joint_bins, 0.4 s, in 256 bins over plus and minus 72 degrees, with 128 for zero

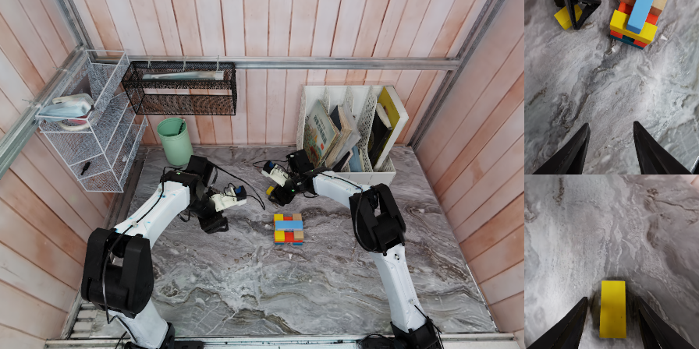R joints 26 139 106 -23 -19 -25, 506 -2 18, 34 52 -79, 83 -55 -1, 60. L joints -14 97 75 -54 18 53, 332 169 119, 14 -34 -93, -93 -37 -1, 54. Camera -120 60 886, 63 -1 -77, -2 -100 0

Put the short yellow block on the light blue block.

128 128 128 128 128 128 173 128 128 128 128 128 128 157
